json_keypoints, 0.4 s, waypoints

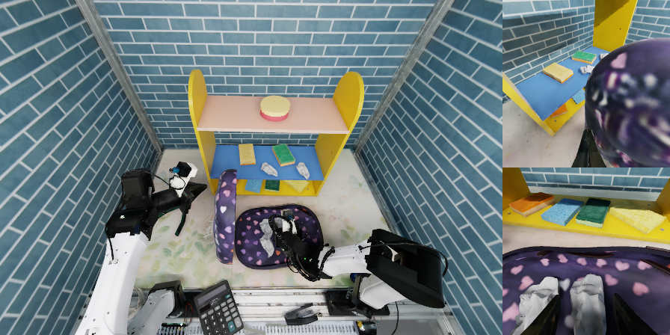R 266 -74 50, 88 16 -45, 18 -98 0, 57. L 286 206 288, 60 -72 -35, -77 -64 1, 0. Camera -57 61 798, 64 -1 -77, -1 -100 1
{"right": {"points": [161.1, -93.9, 104.2, 259.3, -36.2, 50.2, 273.3, -112.2, 49.9]}, "left": {"points": [213.9, 292.8, 329.9, 277.9, 199.8, 287.9, 293.3, 212.6, 287.6]}}

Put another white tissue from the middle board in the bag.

{"right": {"points": [199.0, -128.8, 177.6, 296.0, -63.1, 121.7, 312.7, -160.8, 123.6]}, "left": {"points": [214.2, 292.7, 330.6, 277.9, 199.8, 288.1, 293.3, 212.6, 287.8]}}
